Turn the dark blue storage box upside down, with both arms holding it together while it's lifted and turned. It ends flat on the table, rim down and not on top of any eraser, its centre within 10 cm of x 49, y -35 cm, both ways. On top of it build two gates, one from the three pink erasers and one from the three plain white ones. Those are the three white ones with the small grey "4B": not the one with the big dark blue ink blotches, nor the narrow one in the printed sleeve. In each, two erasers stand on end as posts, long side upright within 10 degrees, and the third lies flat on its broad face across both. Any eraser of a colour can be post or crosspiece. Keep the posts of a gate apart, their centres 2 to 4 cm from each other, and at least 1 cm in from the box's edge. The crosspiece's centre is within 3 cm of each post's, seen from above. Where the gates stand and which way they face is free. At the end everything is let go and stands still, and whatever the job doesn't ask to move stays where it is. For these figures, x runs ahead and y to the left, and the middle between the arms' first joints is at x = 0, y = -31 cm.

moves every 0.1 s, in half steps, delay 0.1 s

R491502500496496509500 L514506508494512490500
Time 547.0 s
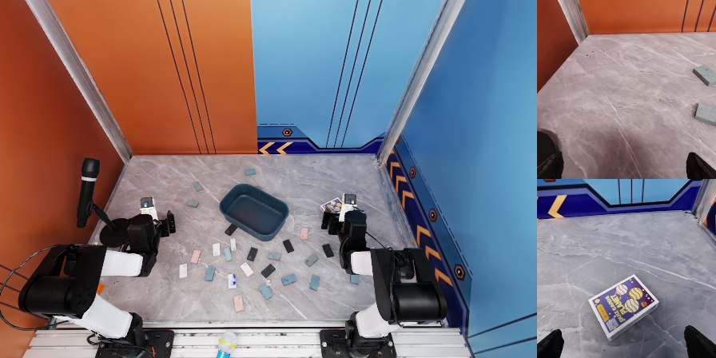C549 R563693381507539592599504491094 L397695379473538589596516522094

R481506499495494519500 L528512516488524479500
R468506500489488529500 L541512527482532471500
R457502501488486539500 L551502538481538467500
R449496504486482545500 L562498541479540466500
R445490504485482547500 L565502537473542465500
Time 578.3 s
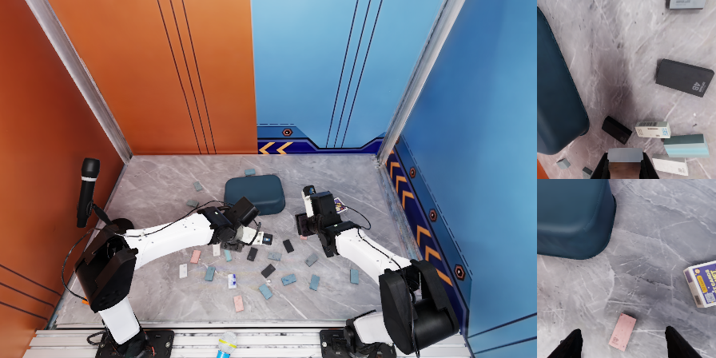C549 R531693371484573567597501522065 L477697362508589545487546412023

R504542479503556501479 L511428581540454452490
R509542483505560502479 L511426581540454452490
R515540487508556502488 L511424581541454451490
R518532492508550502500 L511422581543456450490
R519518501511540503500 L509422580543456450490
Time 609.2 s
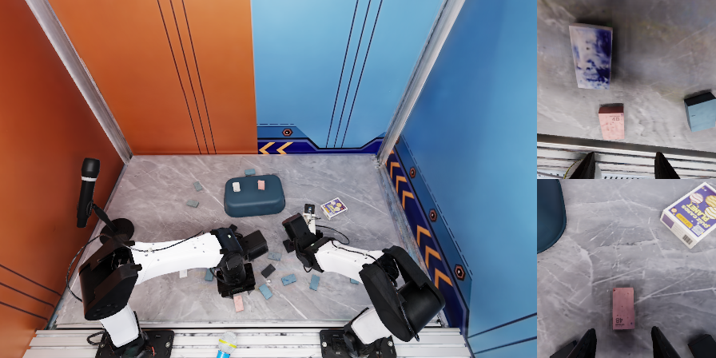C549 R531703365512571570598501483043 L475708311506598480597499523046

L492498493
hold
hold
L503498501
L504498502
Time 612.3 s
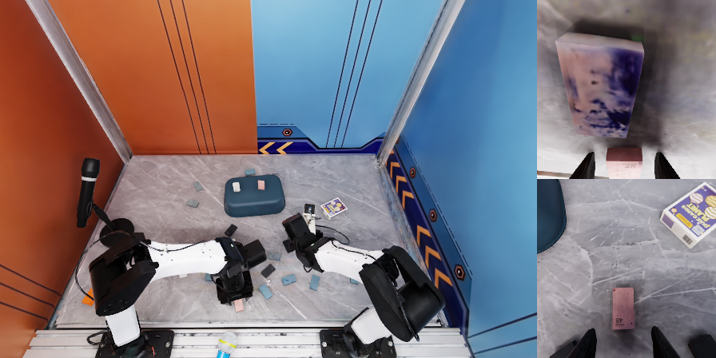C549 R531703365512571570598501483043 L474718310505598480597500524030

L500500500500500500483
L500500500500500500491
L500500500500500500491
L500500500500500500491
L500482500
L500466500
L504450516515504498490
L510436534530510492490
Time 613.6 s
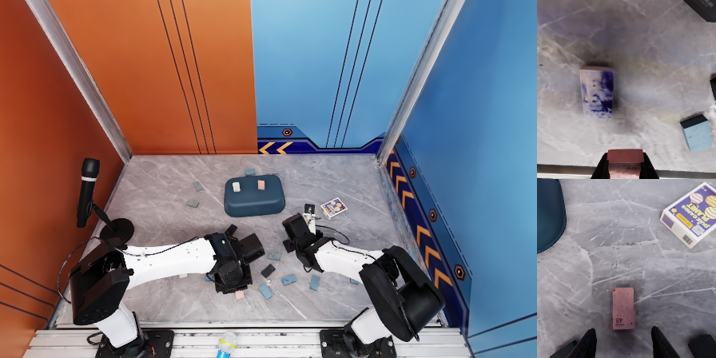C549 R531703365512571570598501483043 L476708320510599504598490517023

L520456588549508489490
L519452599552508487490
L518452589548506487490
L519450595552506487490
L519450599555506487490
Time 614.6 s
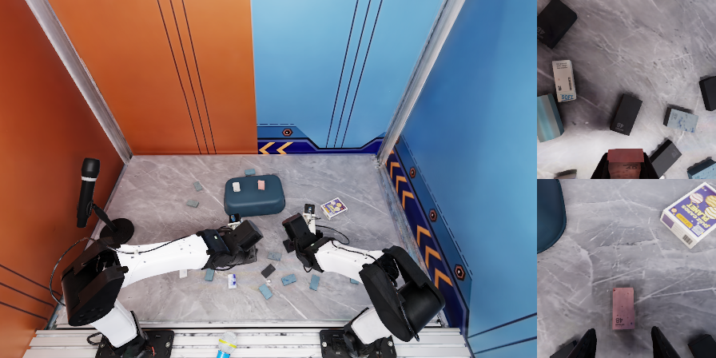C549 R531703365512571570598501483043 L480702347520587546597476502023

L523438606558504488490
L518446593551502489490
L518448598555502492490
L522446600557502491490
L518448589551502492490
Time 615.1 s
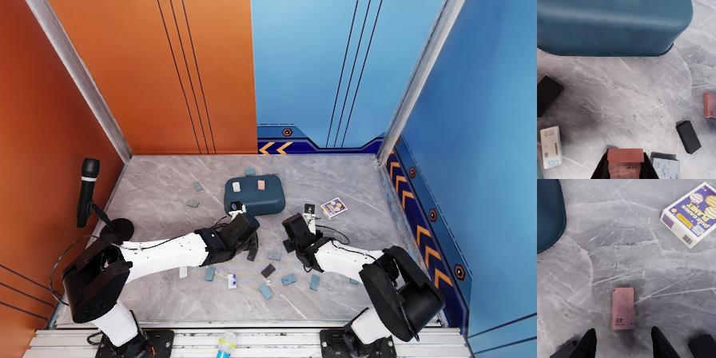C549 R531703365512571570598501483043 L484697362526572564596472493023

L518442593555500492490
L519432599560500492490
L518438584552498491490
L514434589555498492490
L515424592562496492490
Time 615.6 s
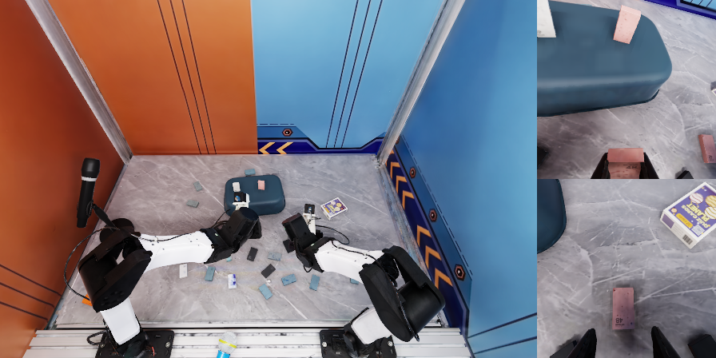C549 R531703365512571570598501483043 L486694375528555578595473485023

L511430576553496493490
L510428579555494499490
L510418579557492502490
L509418573551492501490
L504424569546490508490
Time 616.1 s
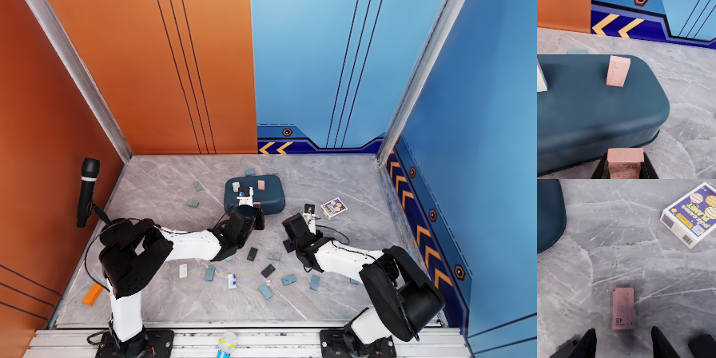C549 R531703365512571570598501483043 L488692387526538589596482479023

L501426564540488514490
L502434561537488516490
L497444552529488516490
L494454542525490511490
L494458538520492507490
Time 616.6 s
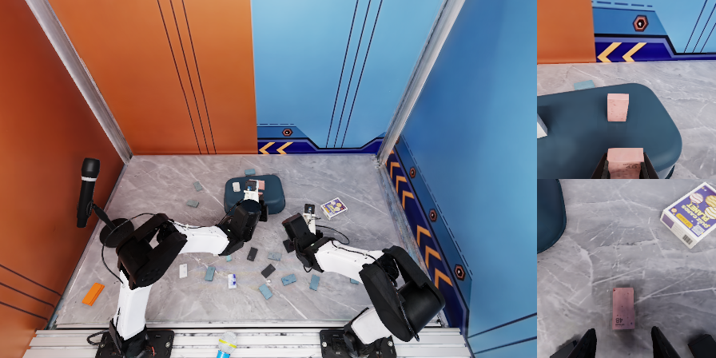C549 R531703365512571570598501483043 L489688395520529594598496480023

L495460535520492503490
L496462534519492501490
L498462533519492501490
L498462533517492502490
L498456529517494497490
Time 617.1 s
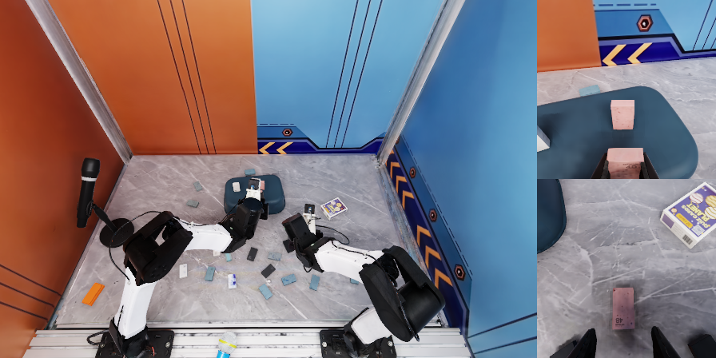C549 R531703365512571570598501483043 L489690398517528594598502481023

L497454523516494496490
L495456519515494494490
L498456517515494494490
L498456517515494494490
L498456517515494494490
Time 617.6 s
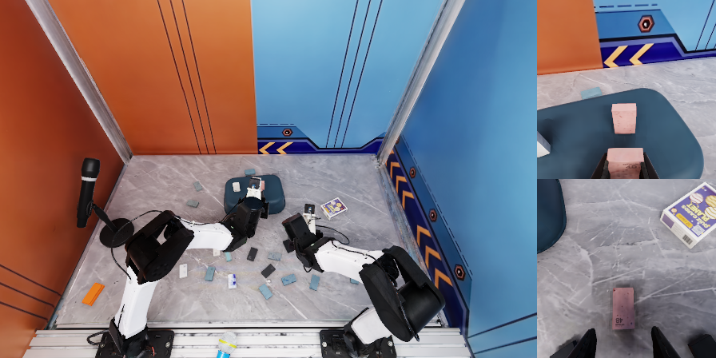C549 R531703365512571570598501483043 L489689399516527595598504482023

L499460514512496493490
L497474511509498495490
L498486505
L499494503
hold
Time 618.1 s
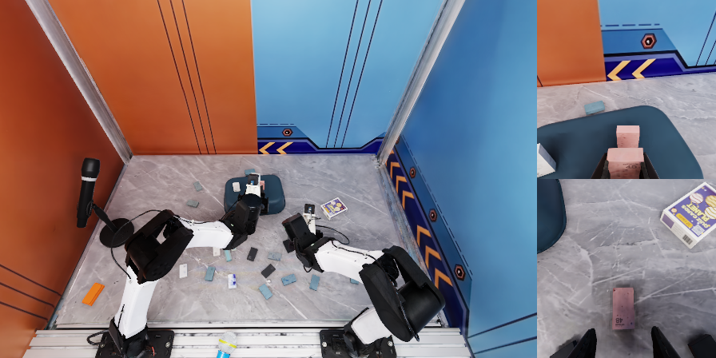C549 R531703365512571570598501483043 L489684401515521597599502484023

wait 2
L503506505
L506512510
L506520515
L506528515498504501490
L503524510
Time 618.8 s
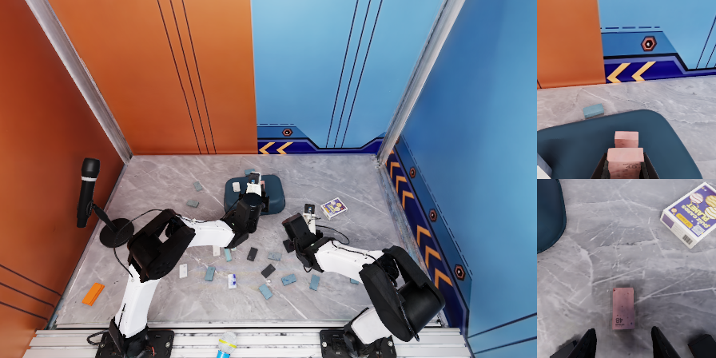C549 R531703365512571570598501483043 L489686403514521597599502485023

L506520506
L507516505
L508514502
L507518501
L506518499
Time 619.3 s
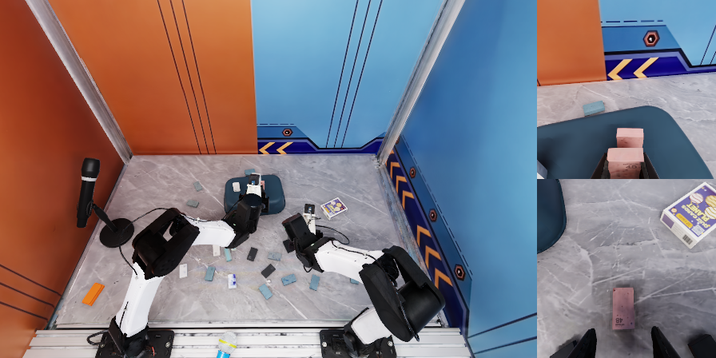C549 R531703365512571570598501483043 L489688405514521597599502485023

L506518499
L504518500
L504516500
L503512498
L503510498
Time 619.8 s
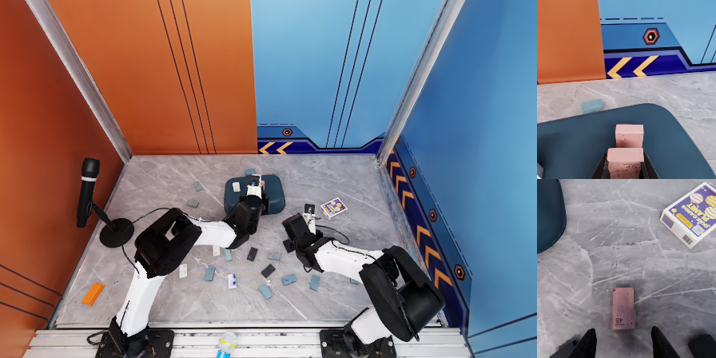C549 R531703365512571570598501483043 L489690405514520597599502485023

L505510497
L503510498
L503510498
L502510499
L501508497
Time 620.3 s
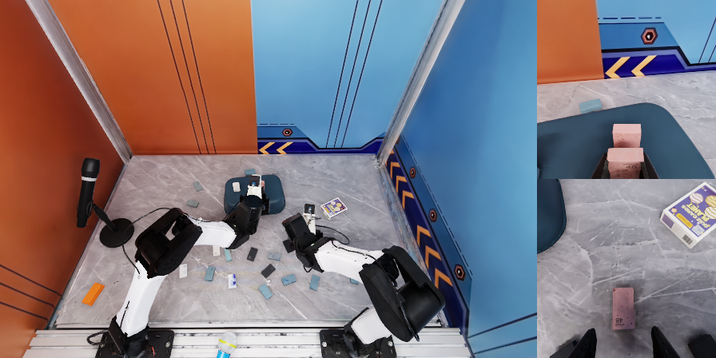C549 R531703365512571570598501483043 L490690405516521597599502483023

L499506498
hold
hold
L499502498500500500530
L499502498500500500530
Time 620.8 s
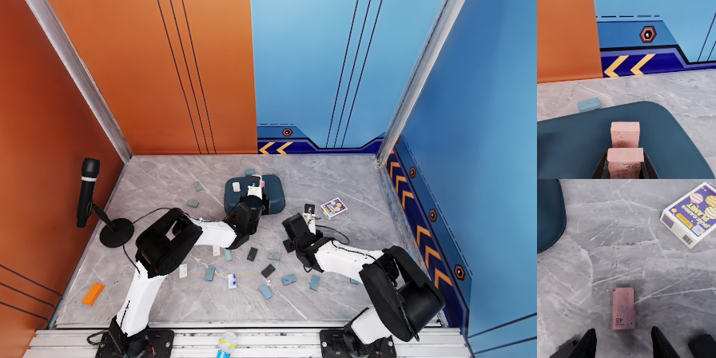C549 R531703365512571570598501483043 L490690405516521596599502483032

L499502498500500500520
L497504499
L497504499
L499504498
L499494494
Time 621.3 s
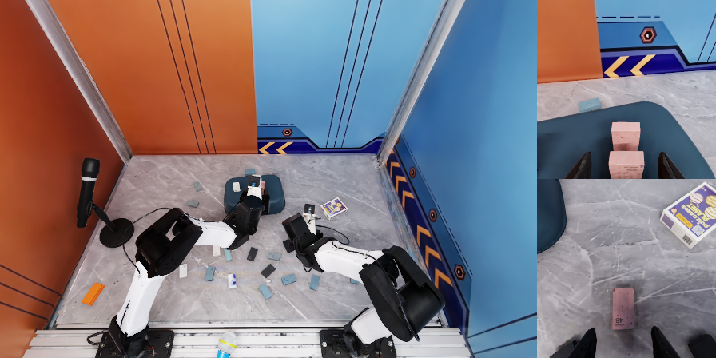C549 R531703365512571570598501483043 L490690405516521596599502483051

L499484489
L496466481
L497444474
L500428472494504497500
L501418474485506494500
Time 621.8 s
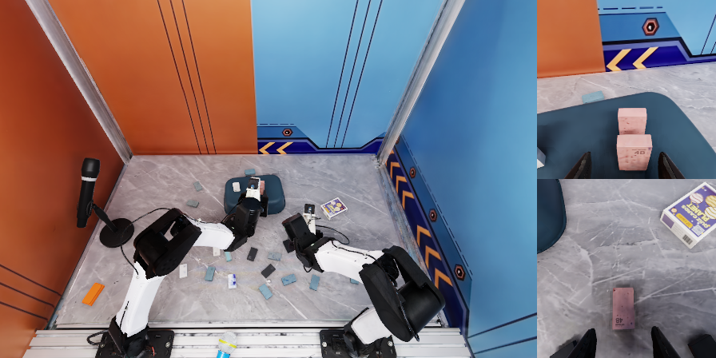C549 R531703365512571570598501483043 L487690402516524596598504483051

L503432473471510493500
L502456471459512493500
L497480470450510496500
L488492467443508498500
L472502463440504500500
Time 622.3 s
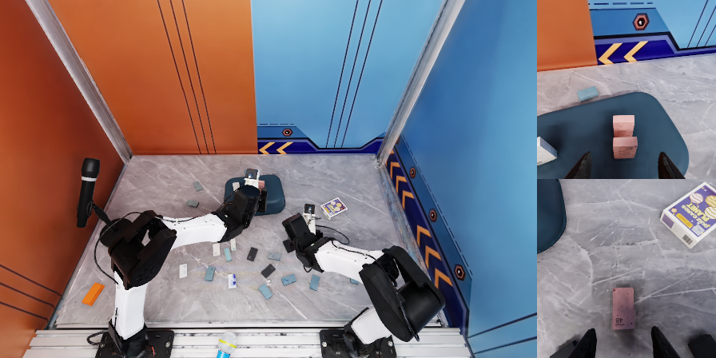C549 R531703365512571570598501483043 L488684399522543588597498476051

L463508459438500500500
L455512452439498502500
L449514446437496503500
L444514437438494505495
L441512432440492504495
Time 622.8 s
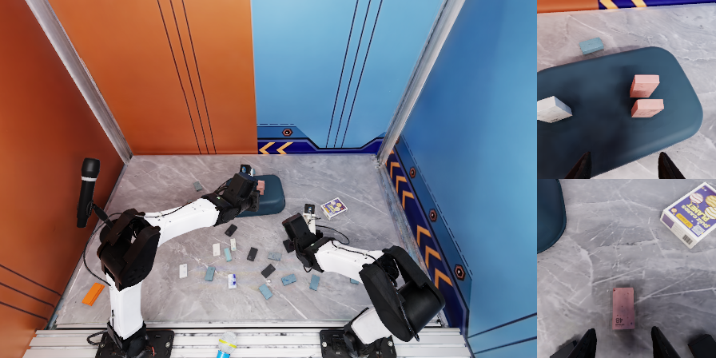C549 R531703365512571570598501483043 L480691393520572567598493479050

L439510424441490506495
L439510420441488506500
L438508415441486506500
L437510414444484506500
L436514407442482507500
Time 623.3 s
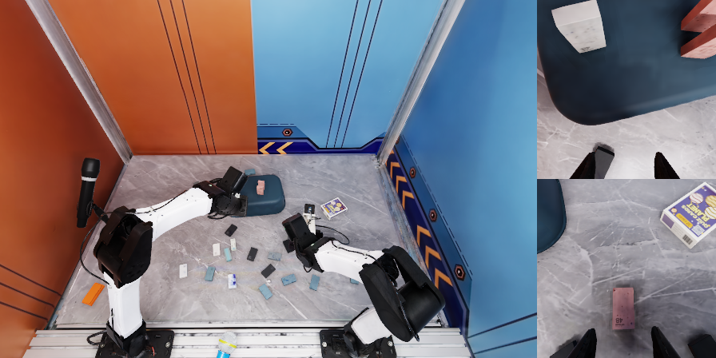C549 R531703365512571570598501483043 L469698382513591539599491488045

L437516405442482507500
L457504428457486506500
L459506427457484506500
L461508428457484509500
L465506437463486507500
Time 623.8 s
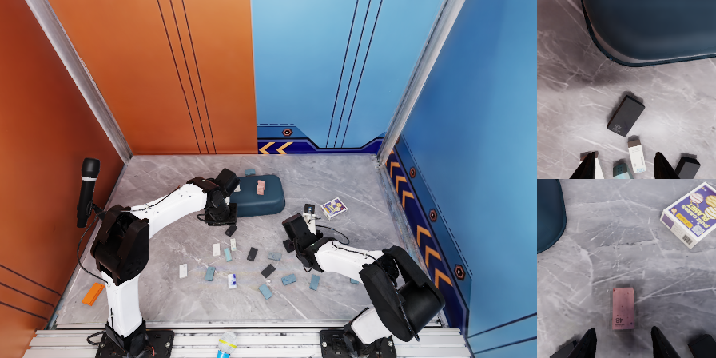C549 R531703365512571570598501483043 L460703369507599514600493498045

L466508439461484508500
L467508443463484507500
L470508443463484507500
L473504449467486507500
L478500453472486507500
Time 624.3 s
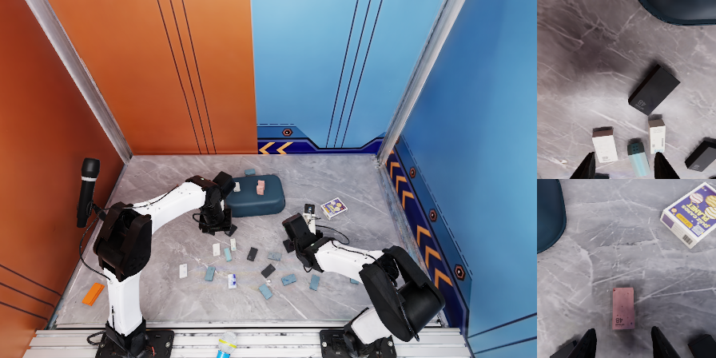C549 R531703365512571570598501483043 L455707362505600497600496506045

L481496458473488506500
L483496461473488506500
L481496462473488506500
L484492468481490506500
L484490468481490506500
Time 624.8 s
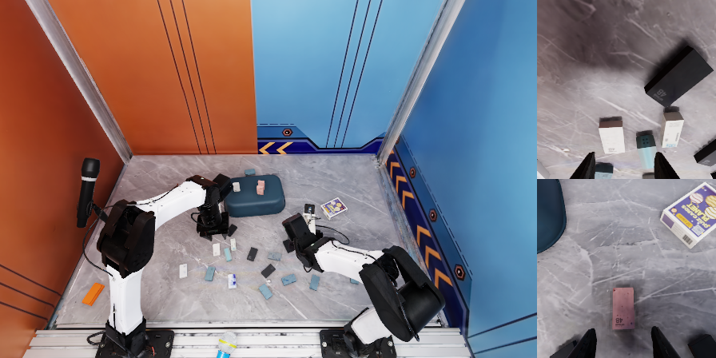C549 R531703365512571570598501483043 L453709358504599487599497511045

L486490467481490506500
L485490469481490506500
L487490473485492506500
L489488476487494505500
L490486478490494506500
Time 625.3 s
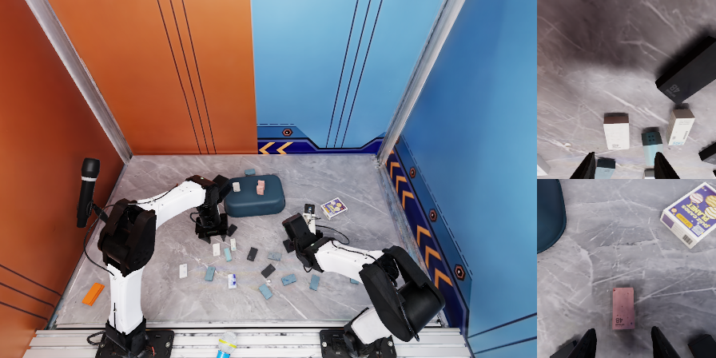C549 R531703365512571570598501483043 L453709357505599484599497513045

L490486478490494506500
L490486478490494506500
L491486480490496506500
L494488485493498504500
L494492490495498503500
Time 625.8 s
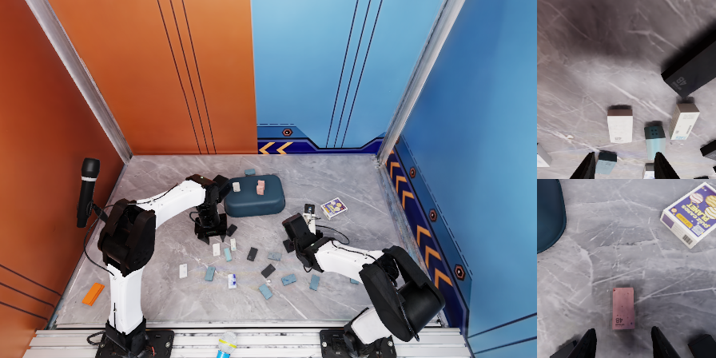C549 R531703365512571570598501483043 L452707355503598481599500515045

L495498491
L498498497
hold
hold
hold
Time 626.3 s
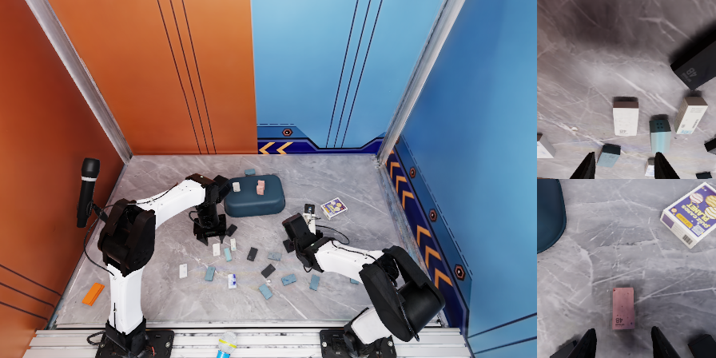C549 R531703365512571570598501483043 L451707354502598479599501516045

hold
L502516503
L500532504
L499534503
L498542501
L498542501
L498536501
L497532499
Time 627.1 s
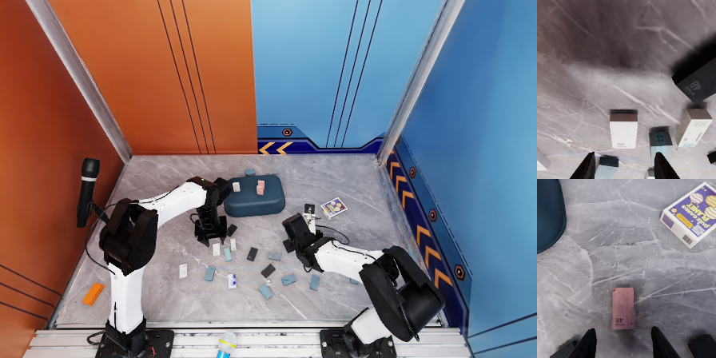C549 R531703365512571570598501483043 L452711354503598480599500516045

L497528499
L499526498
L498524497
L498524497
L497524495
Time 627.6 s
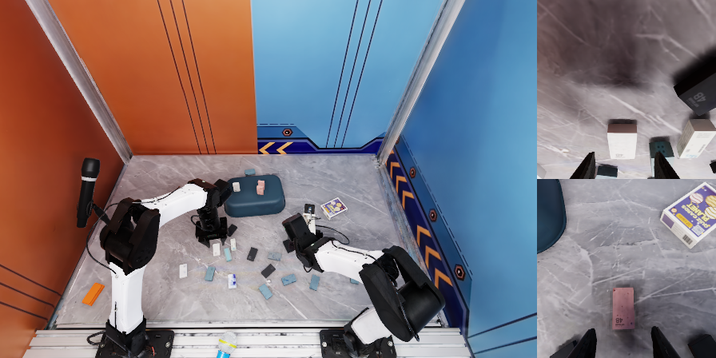C549 R531703365512571570598501483043 L452713355503598480599500516045

L497524495
L497526495
L497528495
L497530495
L497528495
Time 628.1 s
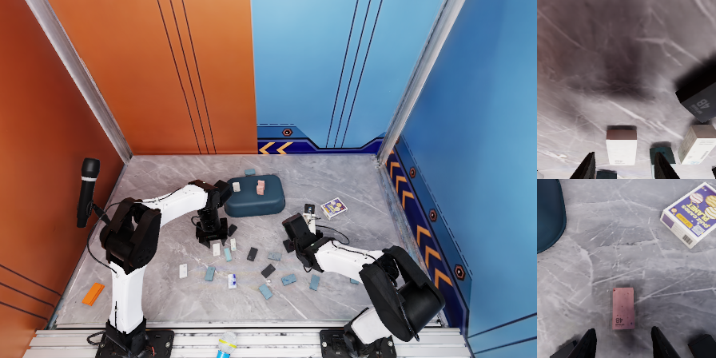C549 R531703365512571570598501483043 L452715355503598480599500516045

L497526495
L497524495
L497522495
L497520495
L497520495
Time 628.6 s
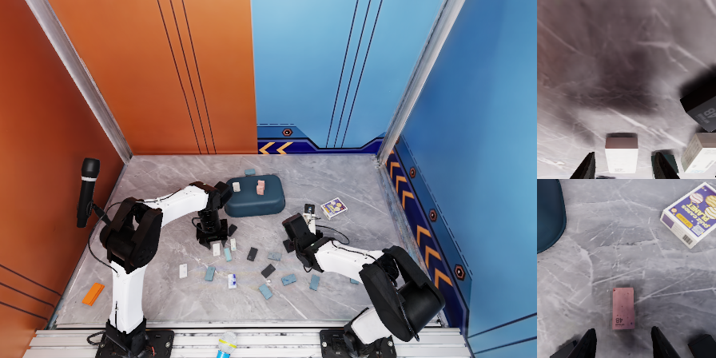C549 R531703365512571570598501483043 L452716355503598480599500516045

L497518495
L497518495
L497516495
L498508497
hold
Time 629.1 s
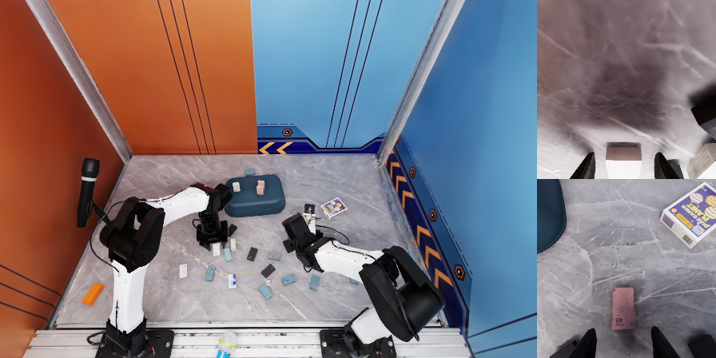C549 R531703365512571570598501483043 L451718354503598479599501516045

hold
L500502500500500500467
L500502500500500500467
L497502499500500500483
L497502499500500500492
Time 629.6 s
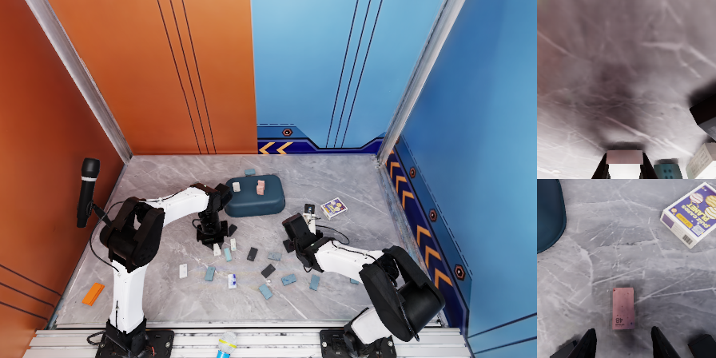C549 R531703365512571570598501483043 L452718354504598479599500516021

L497502499500500500492
L497502499500500500493
L497484499
L497468499
L499454507511502507490
L502438515524504514490
L507426528540504519490
L511416540553506521490
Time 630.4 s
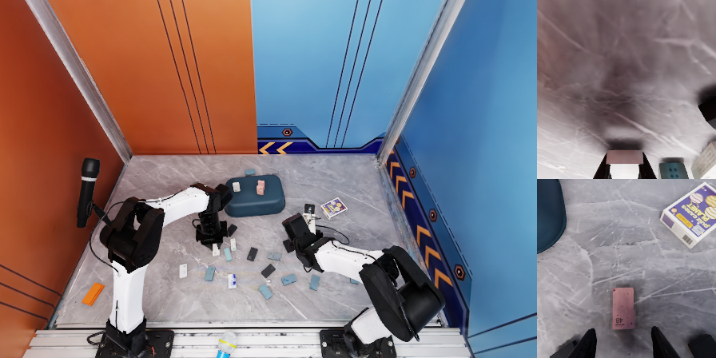C549 R531703365512571570598501483043 L451716354498599483599504515020

L511418549559504519504
L506428552562502520500
L504438553562498520500
L505438554564498519490
L510434559566498515490
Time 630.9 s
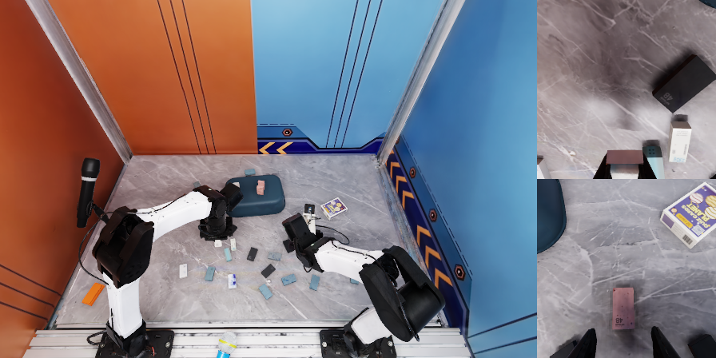C549 R531703365512571570598501483043 L453707360486598513598513513020

L510430563570500513504
L511428565571500512500
L513426564572500510500
L516422565574500509500
L518418564575500506490
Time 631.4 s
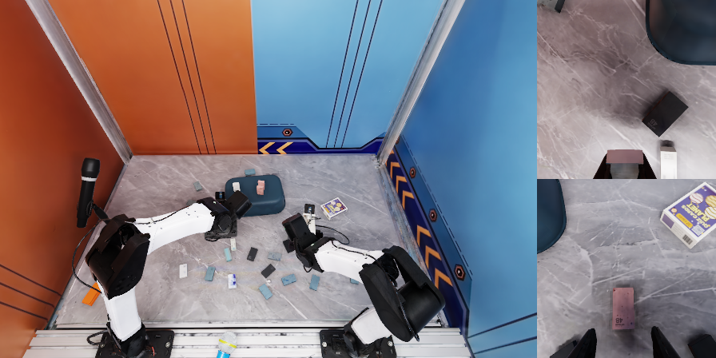C549 R531703365512571570598501483043 L455702367477587544597518514020

L520414564576500505490
L522410563577500502504
L522408563577500502500
L524404562577500502500
L527400560576498501500
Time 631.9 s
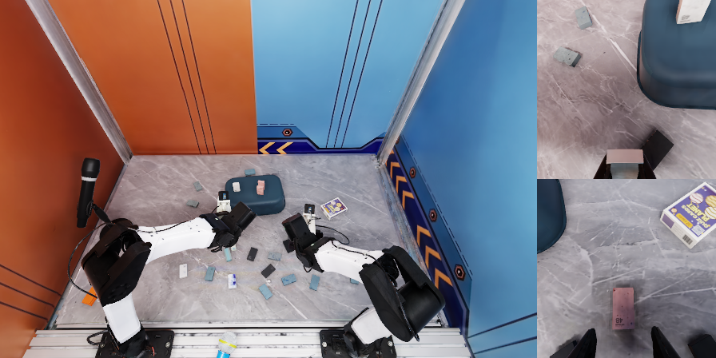C549 R531703365512571570598501483043 L457697374475565572597519517020

L528398558575496499500
L528402558571496496500
L526412554568496494500
L527426556559498490500
L528432558552500487500
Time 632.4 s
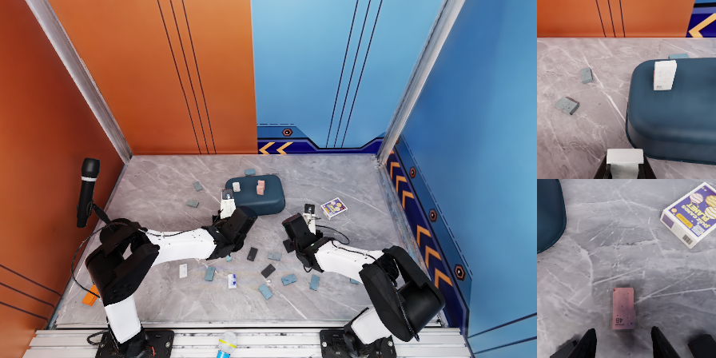C549 R531703365512571570598501483043 L461689382476537590597513521020

L530436561542502485500
L526442559533502486500
L520448555525500488500
L522448547521502488500
L524452542516502488500
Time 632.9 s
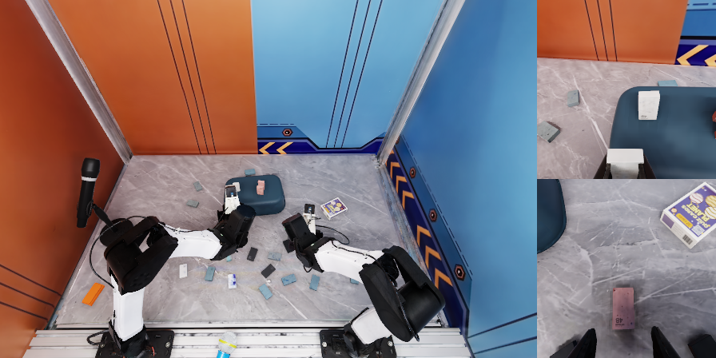C549 R531703365512571570598501483043 L464688390478526594598508521020

L521460534515504489500
L520466532513504490490
L519470530511502491490
L518468529511502491490
L518464529511502491490
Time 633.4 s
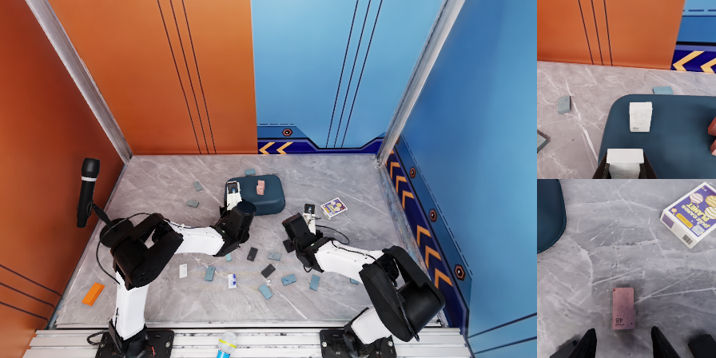C549 R531703365512571570598501483043 L466688394479525595598506520021

L516466528511502491490
L517466525512502493490
L515466522512502493490
L514462517512502493490
L513460515511502491490
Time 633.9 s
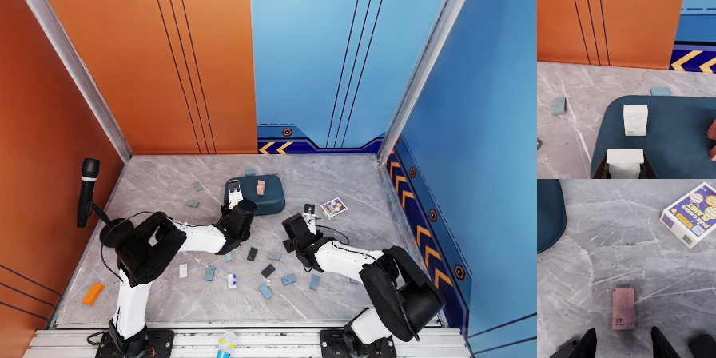C549 R531703365512571570598501483043 L466689396480525595598506519021

L513460515511500491490
L512460516511500491490
L510464513509500492490
L505476509507500496490
L501488502
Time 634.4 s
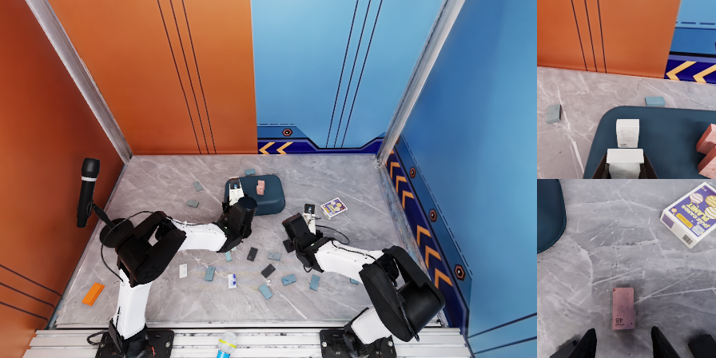C549 R531703365512571570598501483043 L468685398481522596598502519021

L501492502
L500496500
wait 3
R501500511 L498504508
R502500524 L498508517
R501514534 L497516523500502500490
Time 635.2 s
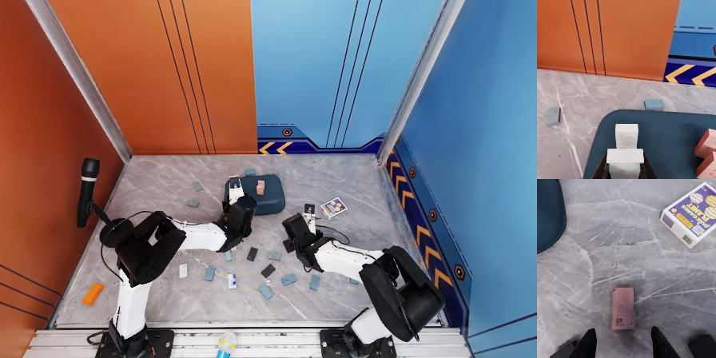C549 R532704365513571569598500482043 L468684399481521596598502519021

R498524538 L498526522
R493522532 L501532513
R491520526504496502500 L505530509
R489516522506496503500 L506524506
R492518518505496502500 L506522506
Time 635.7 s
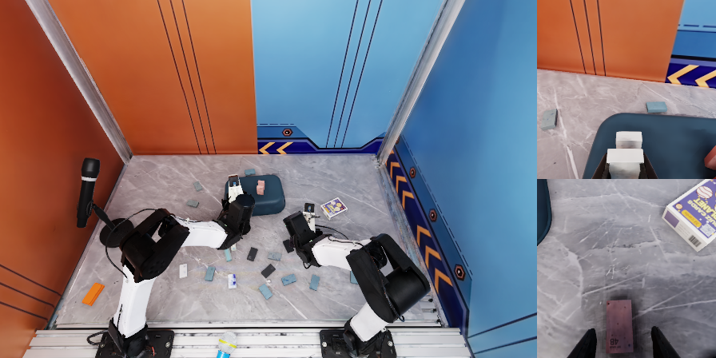C549 R532709369513571569598499482043 L467687401481521596598502519021

R493516513 L503520505
R497516506 L502520503
R499520503 L501520502
R502524499 L503522501
R503524498 L503524501
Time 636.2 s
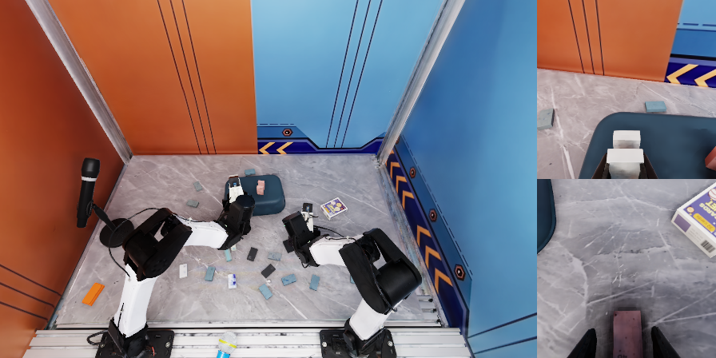C549 R531711371513570570598500482043 L467688402482520596598501518021

R502520499 L503526501
R502516499 L502522499
R501514497 L502518499
R501512497 L500516500
R501512497 L500516500
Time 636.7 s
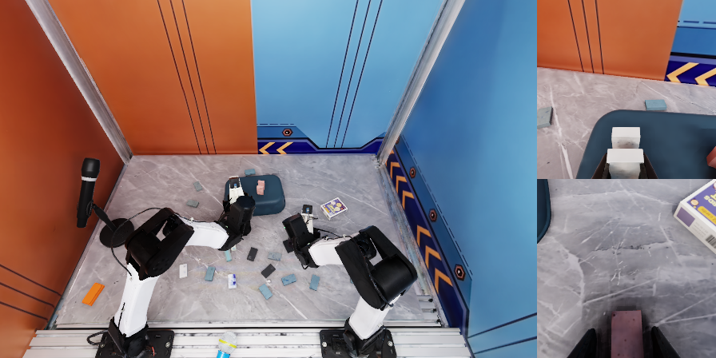C549 R532713371512570571598500482043 L467689402482520596598501518021

R501512497 L502516499
R502510496 L502514499
R502510496 L499510498
R501506497 L499506498
R500502500
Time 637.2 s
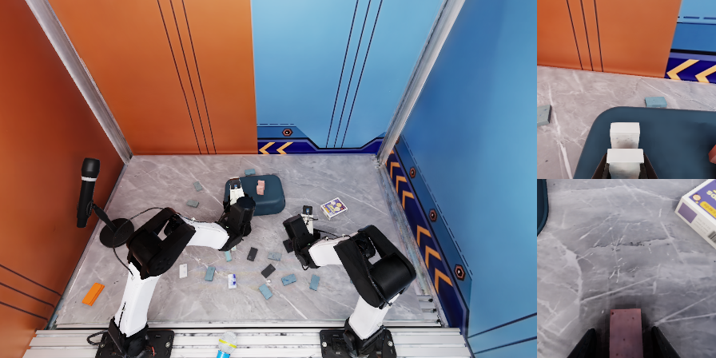C549 R532714371512570570599500483043 L468691402482521596598502518021

hold
hold
hold
hold
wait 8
R500500500500500500469 L500500500500500500531
